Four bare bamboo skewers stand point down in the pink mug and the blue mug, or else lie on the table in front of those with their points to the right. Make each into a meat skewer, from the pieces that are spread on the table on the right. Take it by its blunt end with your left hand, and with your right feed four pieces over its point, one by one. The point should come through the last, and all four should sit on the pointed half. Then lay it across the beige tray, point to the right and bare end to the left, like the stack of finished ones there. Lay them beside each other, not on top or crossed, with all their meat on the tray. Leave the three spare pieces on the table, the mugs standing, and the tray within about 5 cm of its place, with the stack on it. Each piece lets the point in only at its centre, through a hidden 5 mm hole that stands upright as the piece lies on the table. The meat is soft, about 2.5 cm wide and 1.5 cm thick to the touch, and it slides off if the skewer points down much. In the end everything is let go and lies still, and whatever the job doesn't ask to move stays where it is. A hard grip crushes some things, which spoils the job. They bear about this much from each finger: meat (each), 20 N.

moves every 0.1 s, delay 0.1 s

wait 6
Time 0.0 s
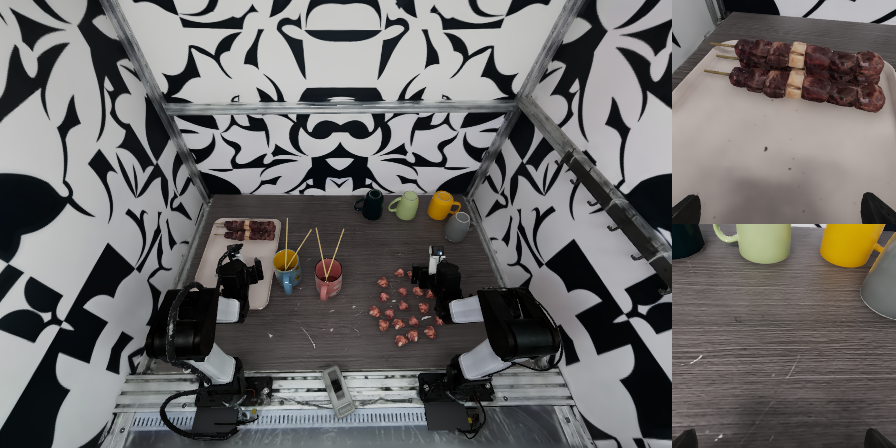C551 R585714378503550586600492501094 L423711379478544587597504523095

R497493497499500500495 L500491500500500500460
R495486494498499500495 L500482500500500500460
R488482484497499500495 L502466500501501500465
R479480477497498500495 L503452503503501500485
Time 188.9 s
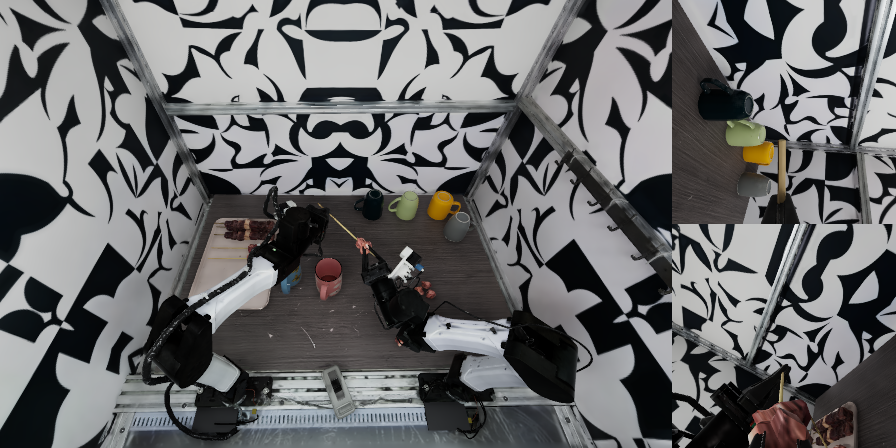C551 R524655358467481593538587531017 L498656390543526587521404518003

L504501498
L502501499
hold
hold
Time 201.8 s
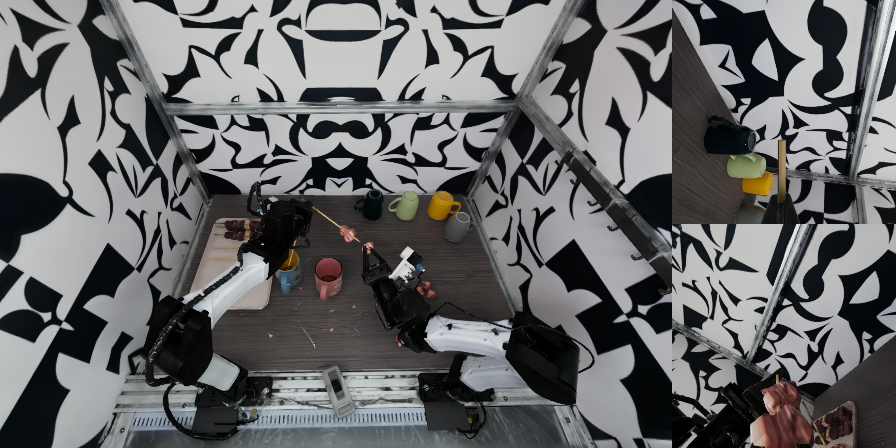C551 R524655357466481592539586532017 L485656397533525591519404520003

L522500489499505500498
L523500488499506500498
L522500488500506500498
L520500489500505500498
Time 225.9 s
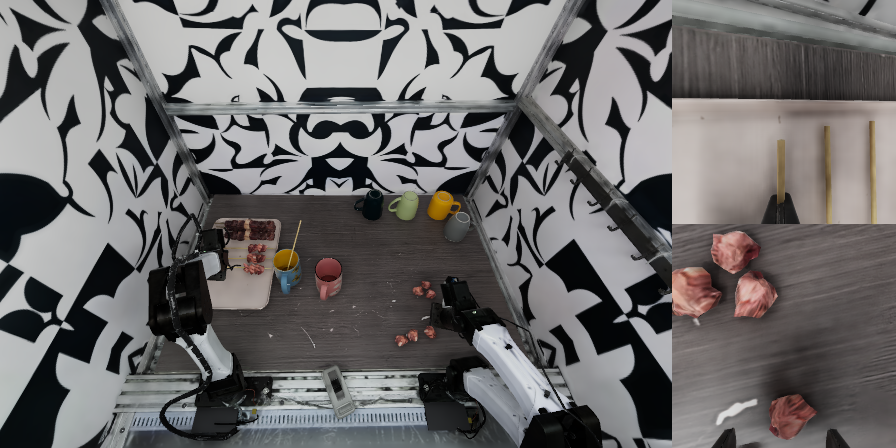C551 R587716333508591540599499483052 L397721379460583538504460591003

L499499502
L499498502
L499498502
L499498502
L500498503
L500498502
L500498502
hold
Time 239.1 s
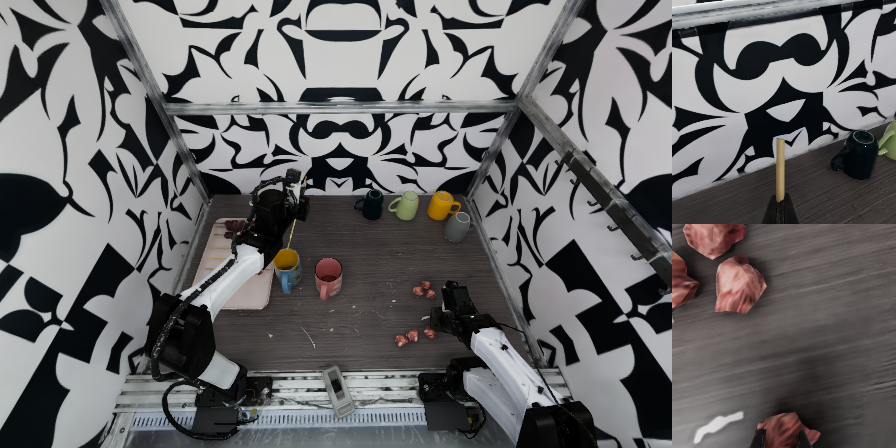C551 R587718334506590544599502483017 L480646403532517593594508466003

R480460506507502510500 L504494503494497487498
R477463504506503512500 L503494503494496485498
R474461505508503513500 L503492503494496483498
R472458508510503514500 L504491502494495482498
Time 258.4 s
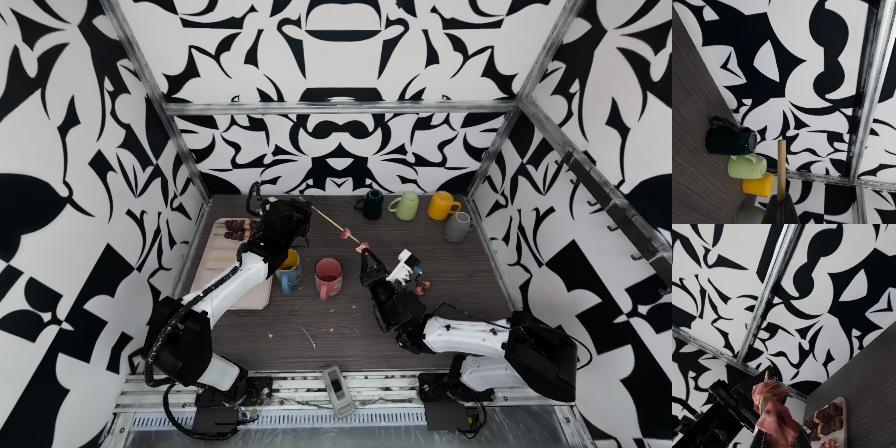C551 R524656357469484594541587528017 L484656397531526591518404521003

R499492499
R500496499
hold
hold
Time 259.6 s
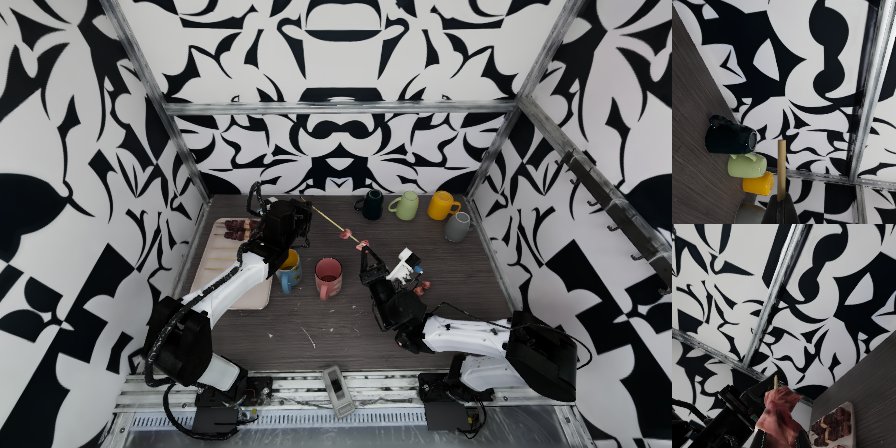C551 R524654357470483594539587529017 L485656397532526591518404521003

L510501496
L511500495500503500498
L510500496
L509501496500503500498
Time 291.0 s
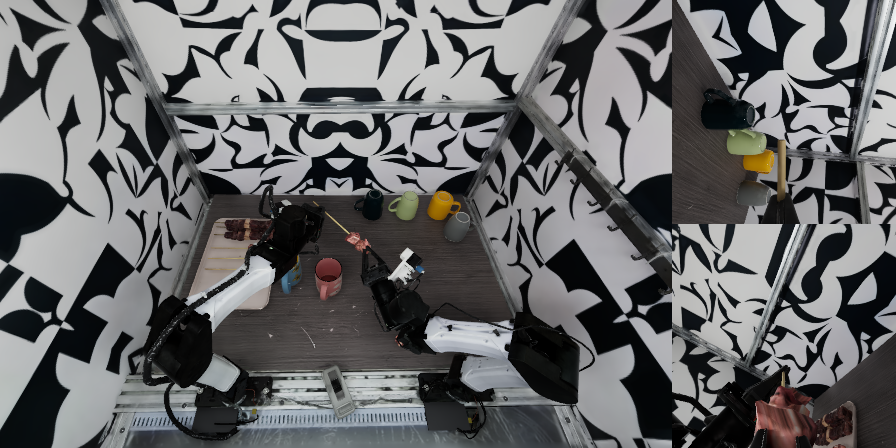C551 R524654356468482593539587530017 L494656392540526588520404519003

L513500492500504500498
L513500492500504500498
L512500493500503500498
L513500492500504500498
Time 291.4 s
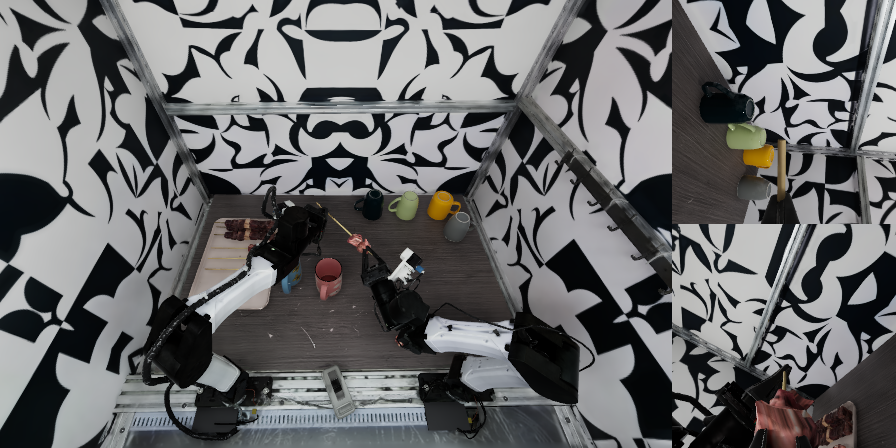C551 R524654356468482593539587531017 L497656391542526587521404519003

L512500493500503500498
L509500495
L507500496
L506500497
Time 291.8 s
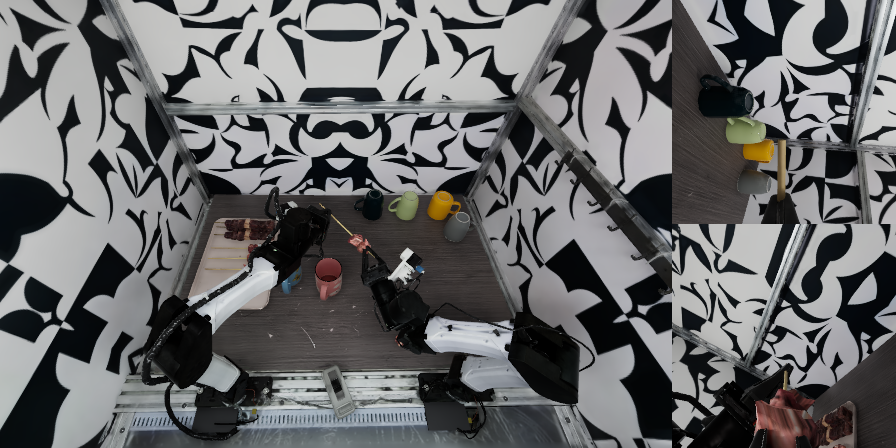C551 R524654356468482593539587531017 L499656390543526586521404518003

L505500497
L504500497
L503500498
hold
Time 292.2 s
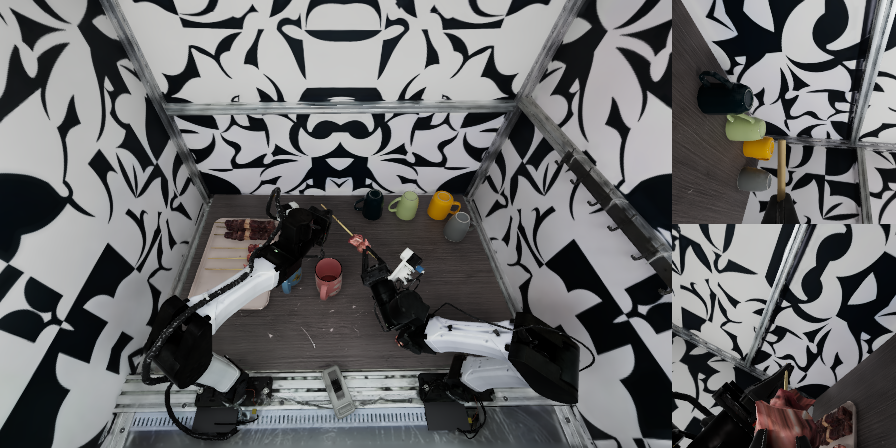C551 R524654356468482593539587530017 L500656389544526586521404518003

hold
hold
hold
R500500501500500500536
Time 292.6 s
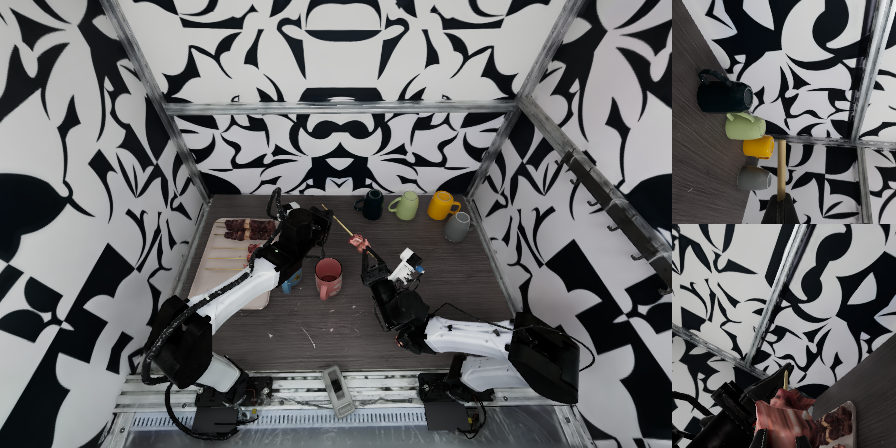C551 R524654356468482593539587530017 L501656389545526586521404518003

R500500501500500500536
R508498498500500500520
R516496495
R526493491
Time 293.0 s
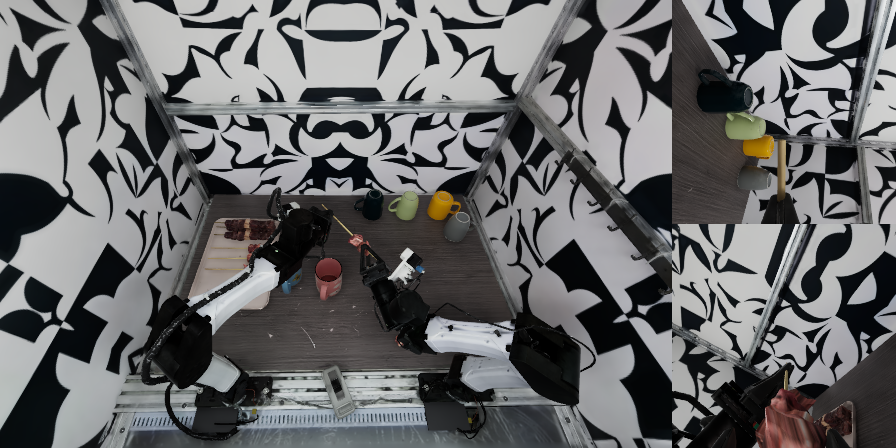C551 R525653356468481593539587531052 L501656389545526586521404518003

R533496490
R530502491497500498500
R526507492496499497500
R519512494495499495500 L487504498
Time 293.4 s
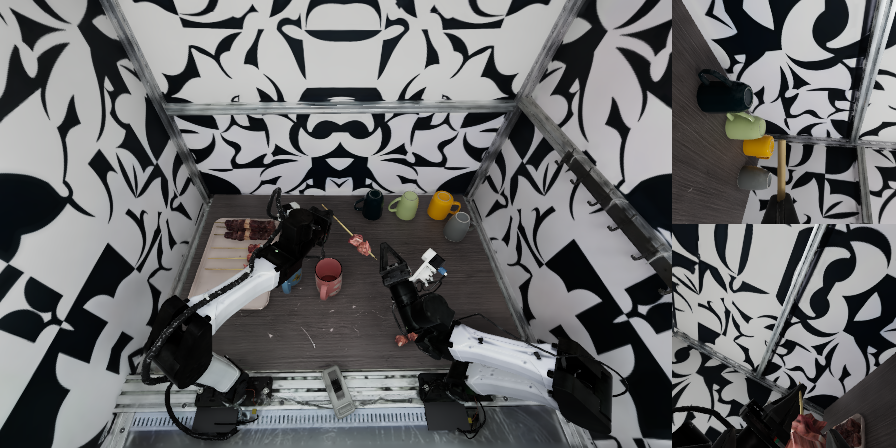C551 R536646352470477593535587533052 L501656389545526586521404518003

R516515496495498495500 L476508496499499501498
R511516498495498495500 L464513493497498502498
R508516499495498495500 L456520493496497503498
R505516499496498495500 L457526492494497504498
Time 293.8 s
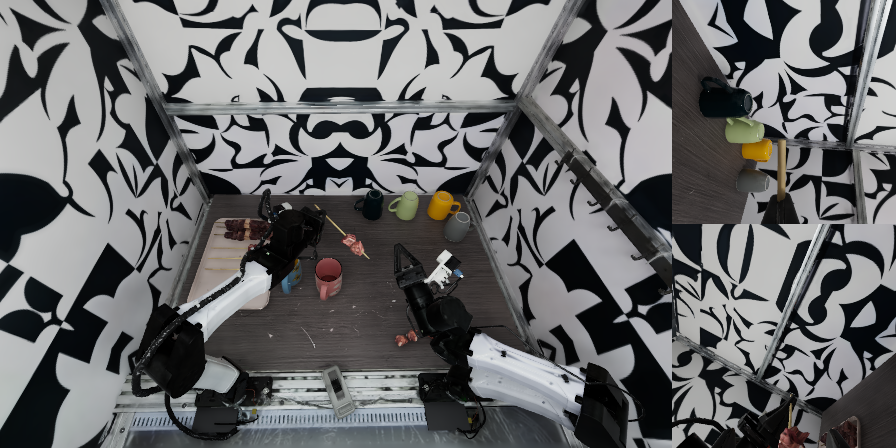C551 R544644350470478593536587532052 L491655387542525587519404518003

R504515499496498496500 L459530491493497504498
R503514499496499497500 L460531490492497505498
R503512499497499498500 L459531490491497505498
R502512500497499498500 L471527492492498504498
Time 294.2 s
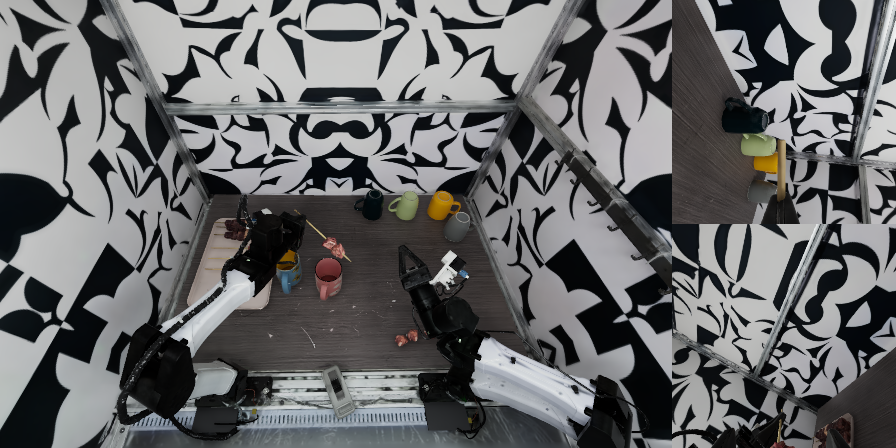C551 R546645349469479593538587532052 L479658385537529588520405522003

R502511501497499498500 L472528491491498505498
R503511501497499498500 L469531490490497505498
R503510500497499498500 L461534489488495506498
R502510500 L469530491490495505498
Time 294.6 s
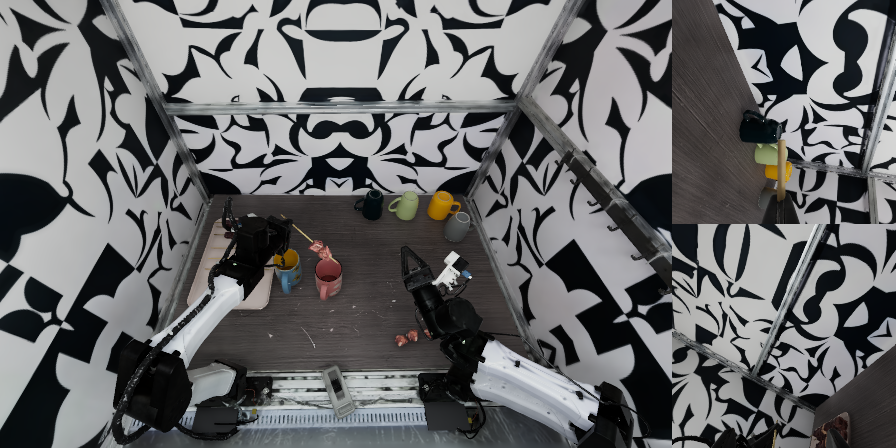C551 R547645349469480593538587532052 L469661383532534588521406528003

R499510501 L470531491489495506498
R498511502 L467534490487494506498
R498510503 L459537488485492507498
R498509503 L468532490487494506498
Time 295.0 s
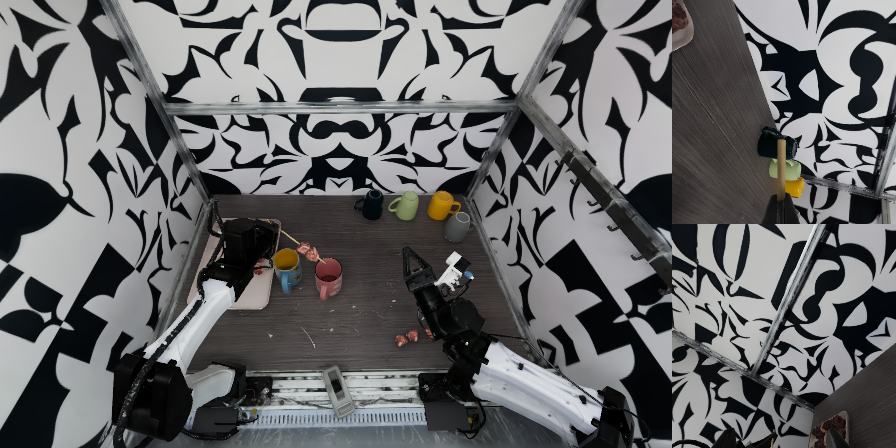C551 R548645348469480593539587531052 L458664382524541588522409536003

R498509502 L470533488486494506498
R498508502 L467534488485493506498
R499506501 L458534487484491507498
R499503501 L467528490488493505498
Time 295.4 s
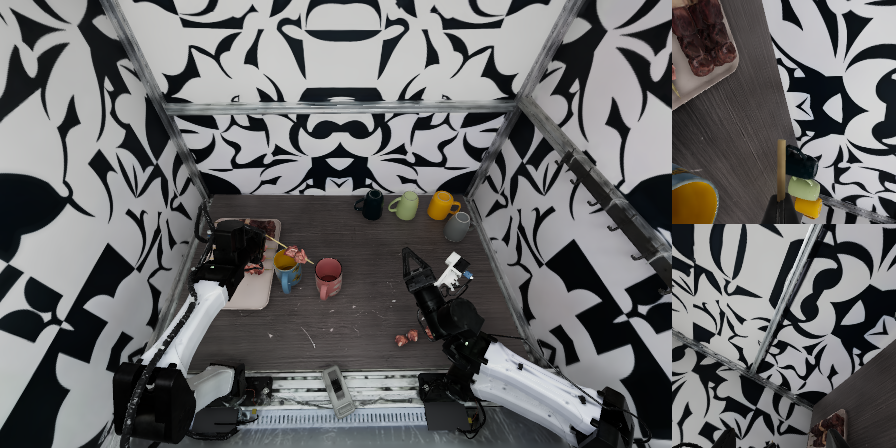C551 R548646348468481593538587531052 L445671379513552585523416549003

L469526490488493505498
L467524490488492506498
L459527488486490507498
L466522491488492506498
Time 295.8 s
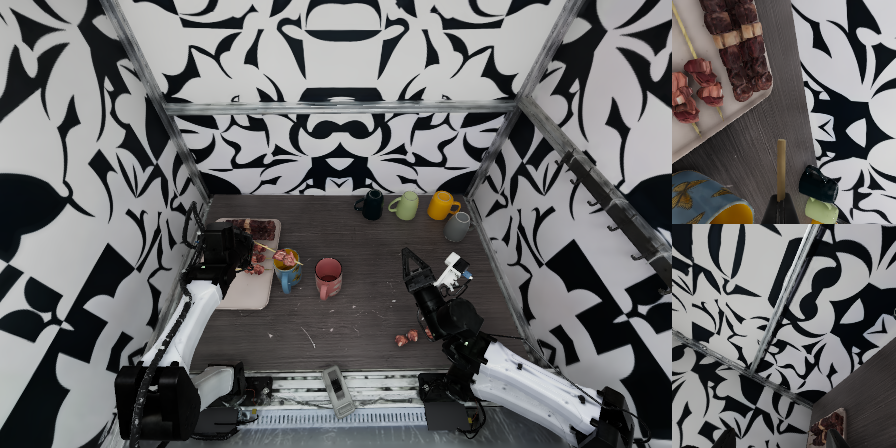C551 R548647348468482593538587530052 L435676376503560580522421558003

L466524491487492506498
L464527491486491506498
L457532490484489506498
L466528491486491505498
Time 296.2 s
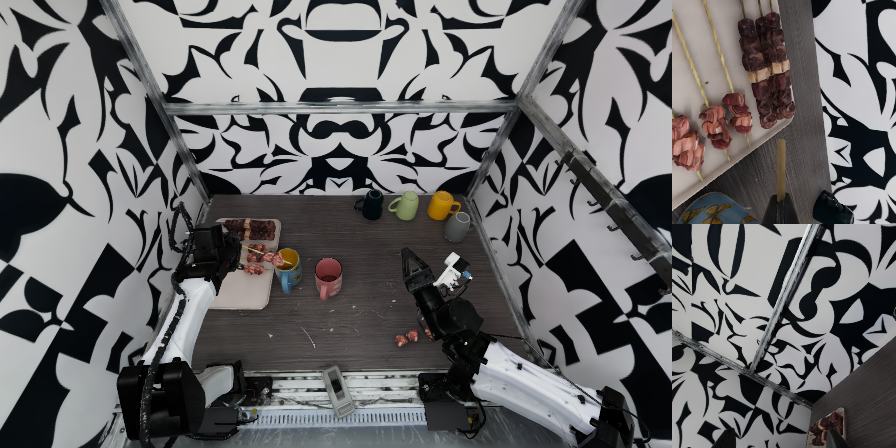C551 R548647348468482593539587530052 L426678375494565576520426564003

L467528491486492505498
L465529490486492506498
L457532488485489507498
L467529489487491505498
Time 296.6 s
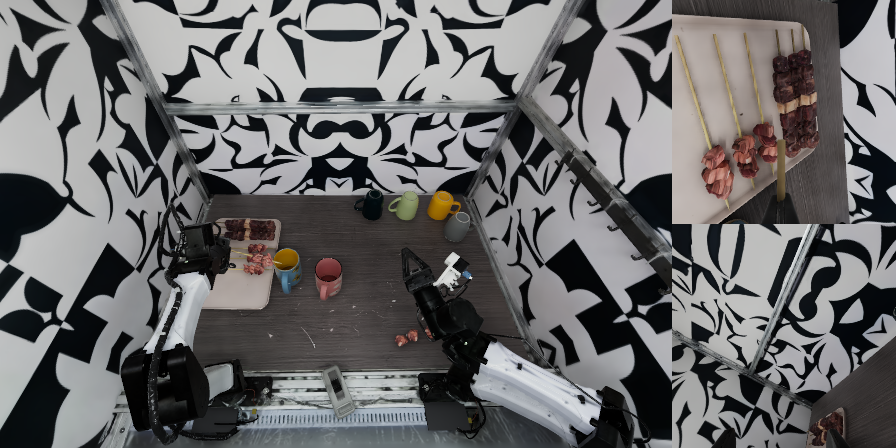C551 R548647348468482593539587530052 L414684373483572568516434574003

L468529489486492505498
L466530489486491505498
L462532489486490505498
L465540487485490506498
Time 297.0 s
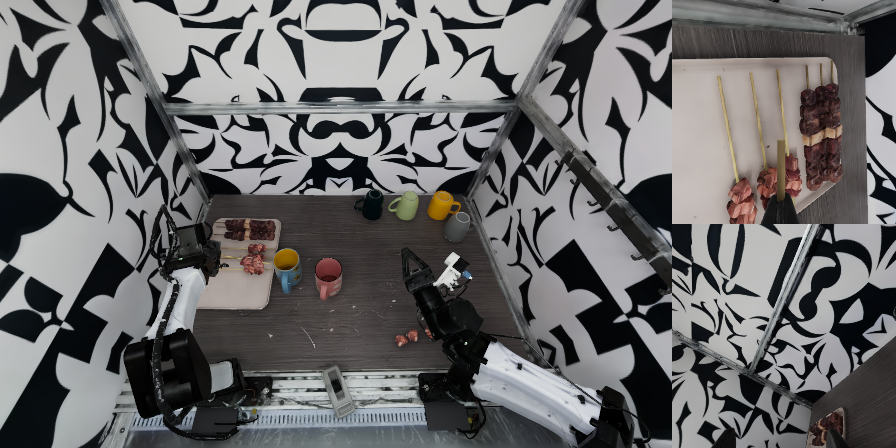C551 R548647348468482593539587530052 L406688371475576561513441579003

L469544488485490506498
L478548491486490506498
L486551491487490505498
L492550490488491504498
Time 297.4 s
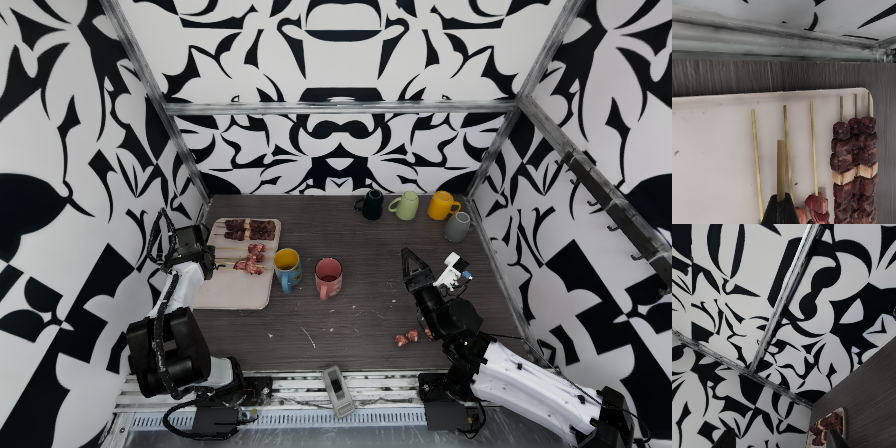C551 R548647348468482593539587530052 L398697370467580550508450586003

L495548489490492503498
L496543490492493502498
L496540489493494502498
L496533489494495501498
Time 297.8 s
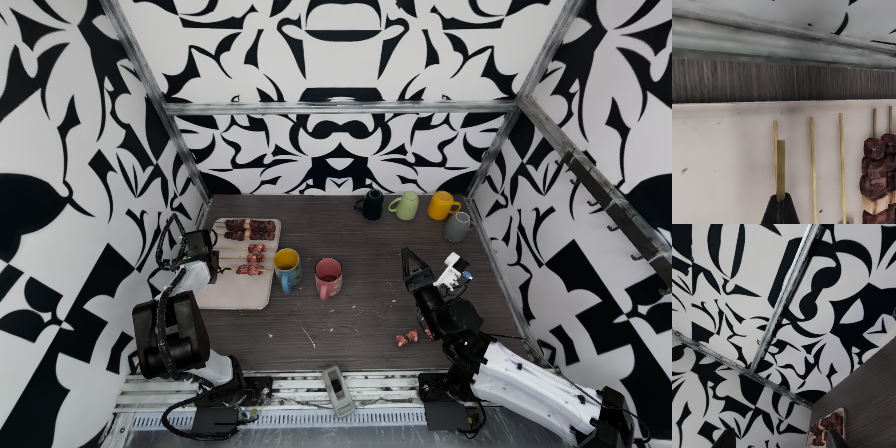C551 R548647348468482593538587530052 L397707370462581544505454589003

L497531488494496501498
L498530488494497500498
L499530487494497500498
L499531486493497500498
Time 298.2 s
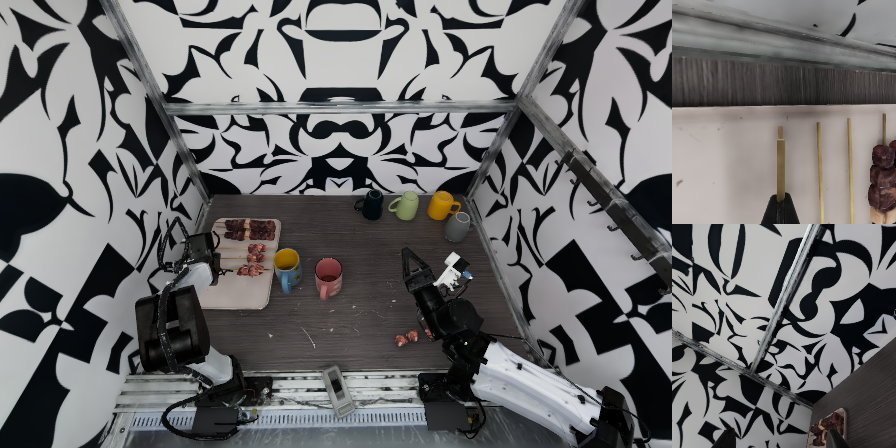C551 R548647348468482593538587530052 L396710371460581544505454589003

L499530486493498500498
L499529487493498500498
L500530486493498499498
L500530486493498499498
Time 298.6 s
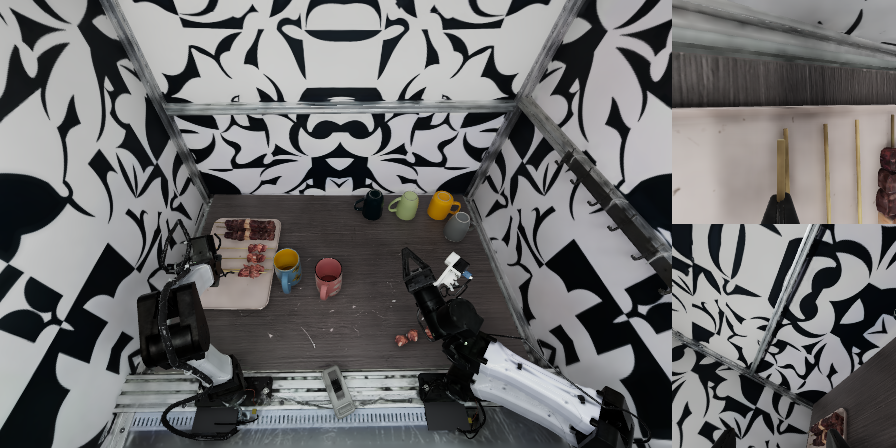C551 R548647348468482593538587530052 L396713371460580544505453588003

L500529485493498499498
L500526485493498499498
L500523485493498499498
L500522485492498499498
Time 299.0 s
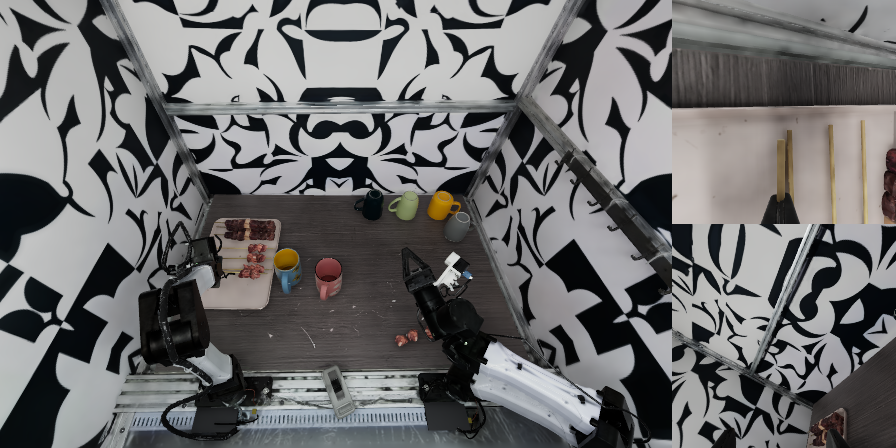C551 R548647348468482593538587530052 L396715371460580545505453588003

L500523484492498499498
L500520485493498499498
L500512489495498500498
L499504495
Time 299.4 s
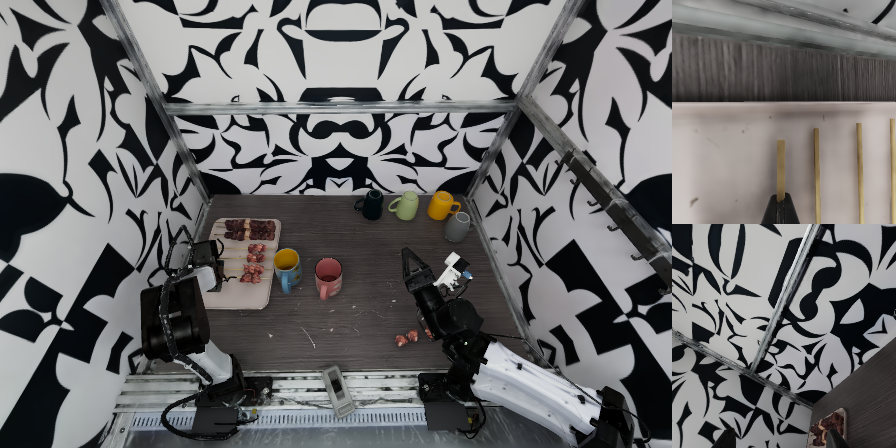C551 R548647348468482593538587530052 L396720368461583540504458591003

L499501498
L499501498
hold
hold
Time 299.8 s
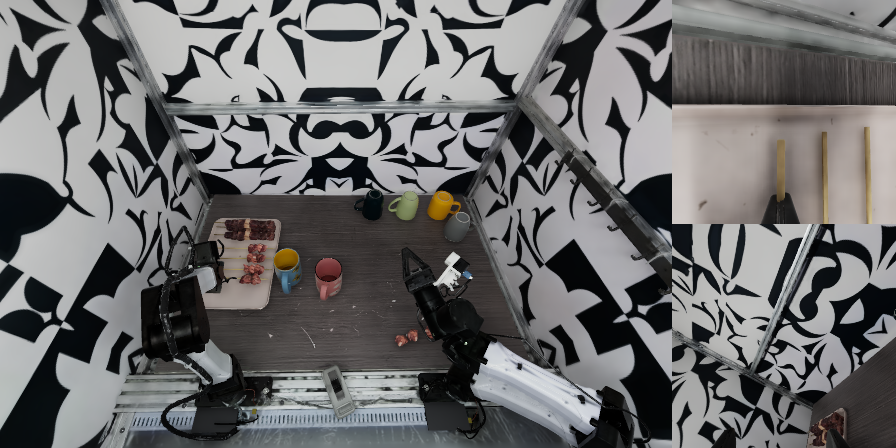C551 R548647348468482593538587530052 L396720368460583539503459591003

hold
hold
hold
hold
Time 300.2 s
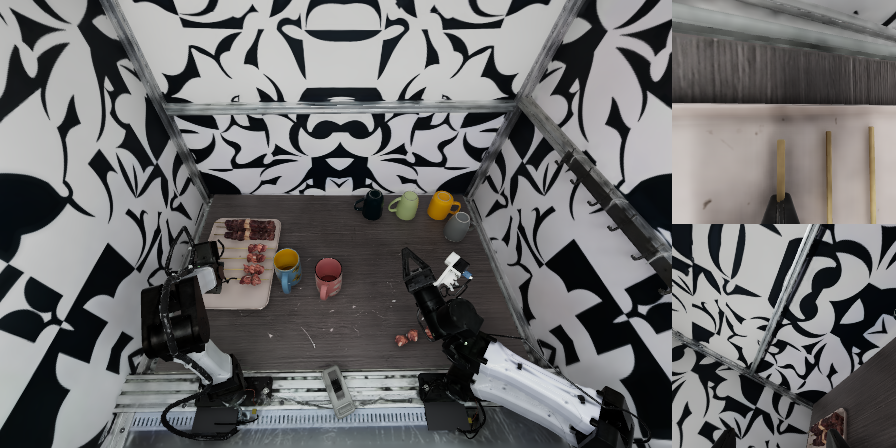C551 R548647348468482593538587530052 L396721367460583538503459591003

hold
L500499501501500500530
L500499501501500500530
L503493499501500500520
L506487496
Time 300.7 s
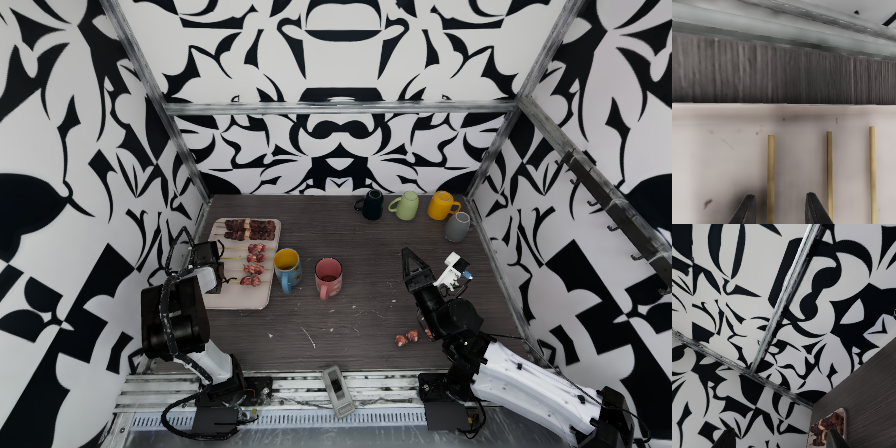C551 R548647348468482593538587530052 L396721367460583538503459591031

L508478493
L510469491
L510466491
L508468492
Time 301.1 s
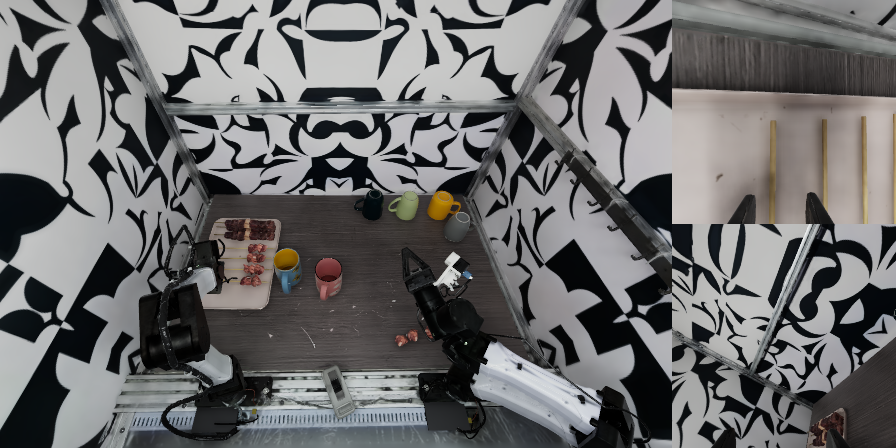C551 R548647348468482593538587530052 L399715365460583539503459591031

L507472493
L506474493
L505477494
L504477495
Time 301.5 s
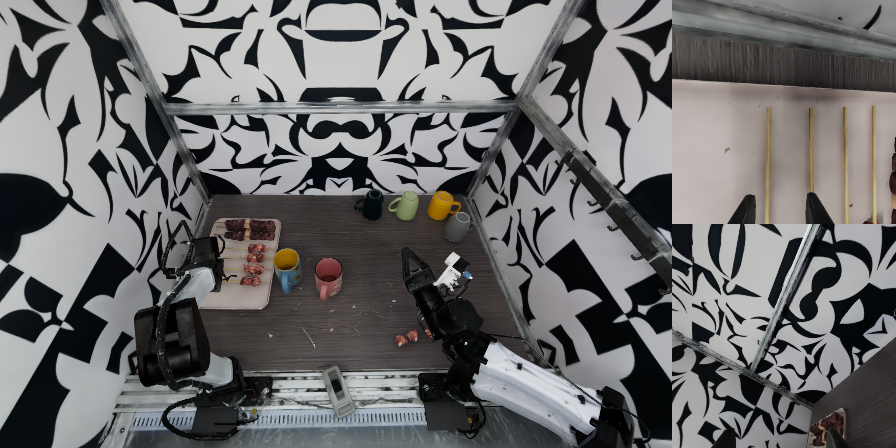C551 R548647348468482593538587530052 L400709363460583538502459591031

L504479496
L504480496
L503480497
L503481498
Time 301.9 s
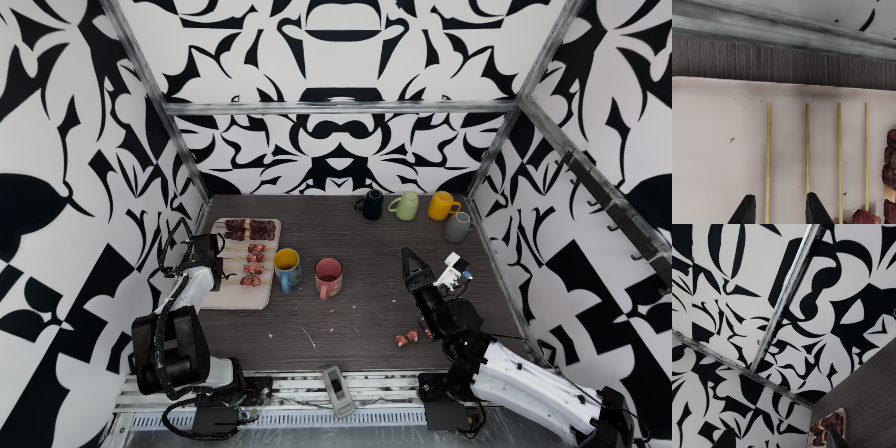C551 R548647348468482593538587530052 L402705362460584537502460592031

L502484499
L501487500
L501489501
L500489502
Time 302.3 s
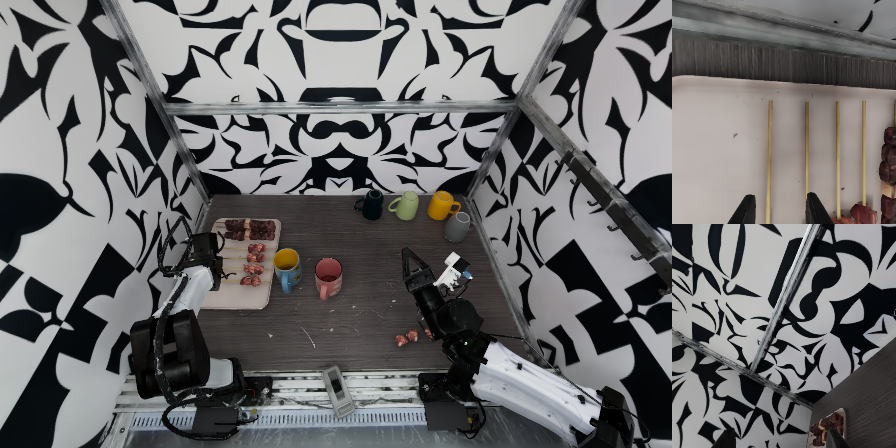C551 R548647348468482593538587530052 L402703361460584537502461592031

L500489502
L500489502
L500490502
L500493502
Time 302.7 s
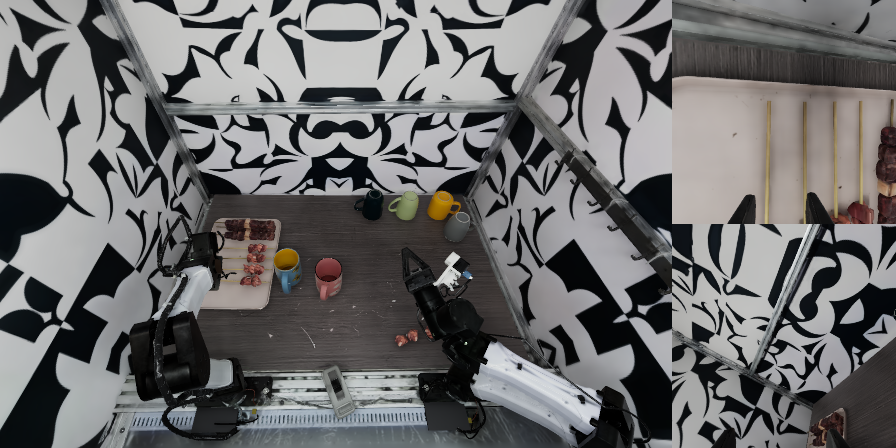C551 R548647348468482593538587530052 L402702361460584538502460591031

L500498501
hold
hold
hold
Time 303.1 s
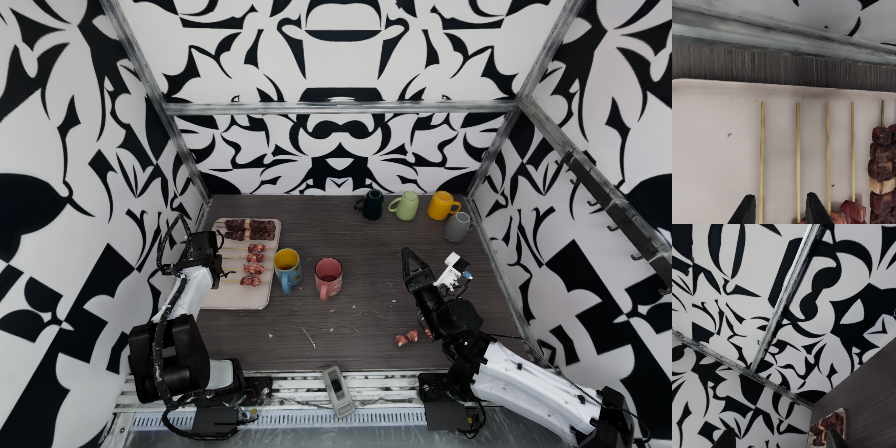C551 R548647348468482593538587530052 L402700362460583539503459591031

hold
hold
hold
hold
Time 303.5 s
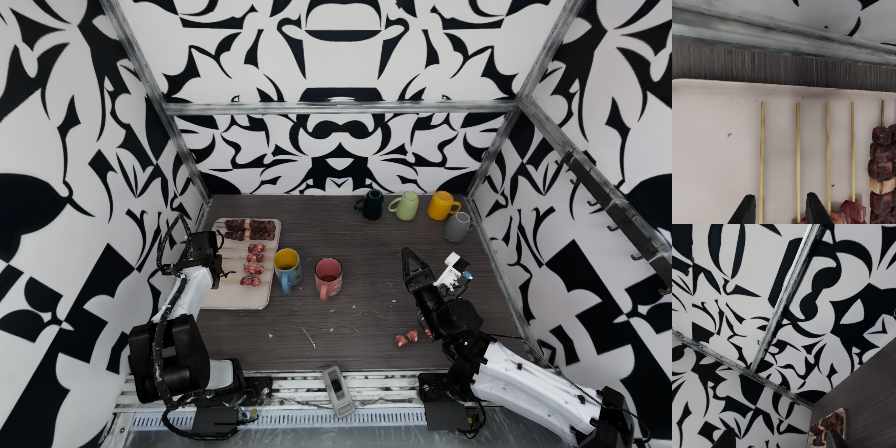C551 R548647348468482593538587530052 L402700362460583539503459591031

hold
hold
hold
hold
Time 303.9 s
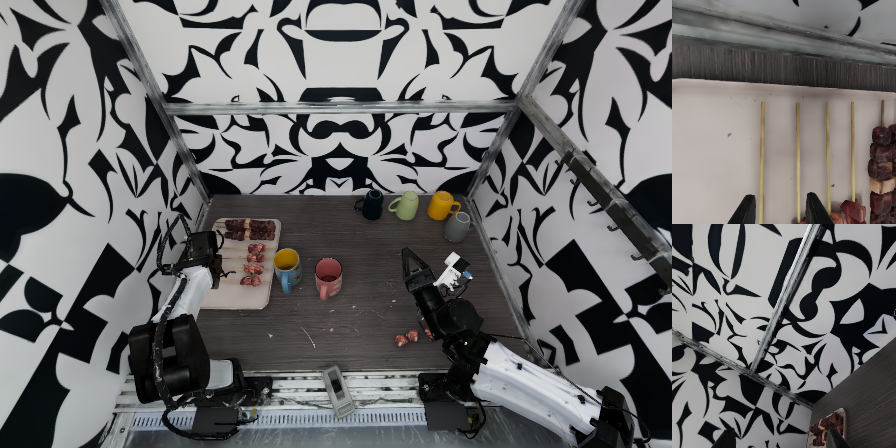C551 R548647348468482593538587530052 L402700362460583539503459591031

hold
hold
hold
hold
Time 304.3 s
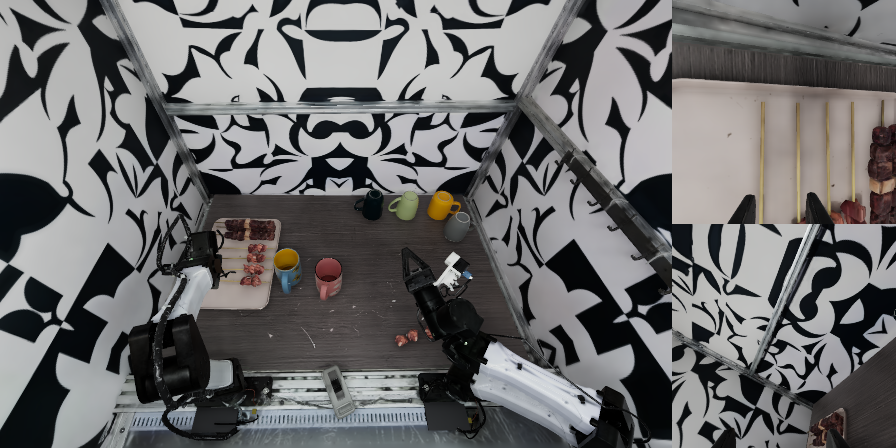C551 R548647348468482593538587530052 L402700362460583539503459591031

done
